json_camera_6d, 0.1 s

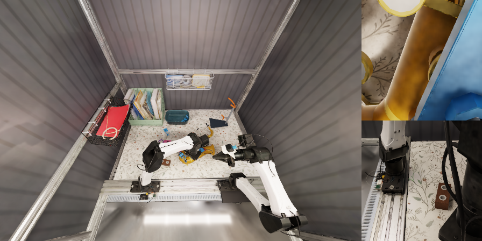R 192 206 602, -96 19 22, 0 -76 65, 0. L 85 266 799, 2 63 78, 79 47 -40, 25. Camera 897, -1 -63 -77
{"right": {"position": [0.192, 0.206, 0.602], "rotation": [-0.291, -0.619, -0.730, 0.003, -0.763, 0.646], "gripper": 0.000}, "left": {"position": [0.085, 0.266, 0.799], "rotation": [0.619, -0.619, 0.483, 0.785, 0.473, -0.400], "gripper": 0.025}}

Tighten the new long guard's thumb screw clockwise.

{"right": {"position": [0.192, 0.206, 0.602], "rotation": [-0.290, -0.619, -0.730, 0.003, -0.763, 0.646], "gripper": 0.000}, "left": {"position": [0.085, 0.266, 0.799], "rotation": [0.619, -0.619, 0.483, 0.785, 0.473, -0.400], "gripper": 0.000}}
